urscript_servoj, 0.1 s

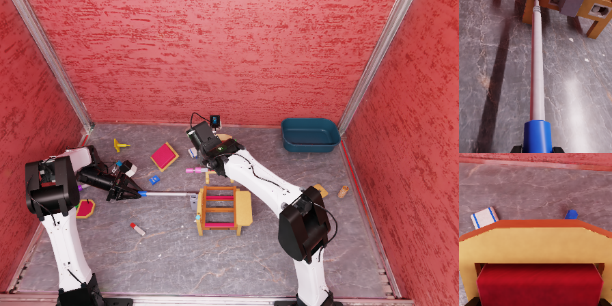R joints 41 114 105 -43 30 29, 439 -28 199, 73 -3 -69, 2 -100 7, 70. L joints 15 134 94 -85 56 113, 355 252 54, -11 -88 -46, -96 -2 26, 18. Camera -117 -55 872, 63 -1 -78, 1 -100 2
servoj([0.7231, 1.9955, 1.8319, -0.7540, 0.5164, 0.4989]) # right
rq_move(55) # right
servoj([0.2611, 2.3371, 1.6372, -1.4837, 0.9754, 1.9725]) # left
rq_move(204) # left

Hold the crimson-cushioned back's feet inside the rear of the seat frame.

servoj([0.7413, 1.9759, 1.7588, -0.7240, 0.5316, 0.5102]) # right
rq_move(85) # right
rq_move(247) # left
